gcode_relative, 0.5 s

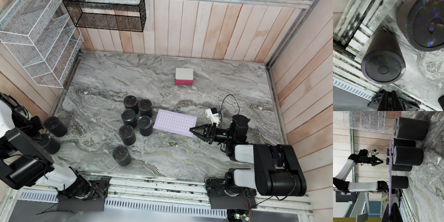R 210 -146 124, 25 97 -8, 8 -10 -99, 1. L 176 466 133, -4 -5 -100, 57 -82 2, 5. Camera -120 -24 871, 49 -2 -87, -2 -100 1

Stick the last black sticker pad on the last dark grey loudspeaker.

T1 G91 G1 X0.0 Y0.0 Z0.0 A0.0 B0.0 C0.0 S0.0
T2 G91 G1 X0.4 Y0.4 Z-11.8 A0.2 B-0.1 C0.1 S0.0
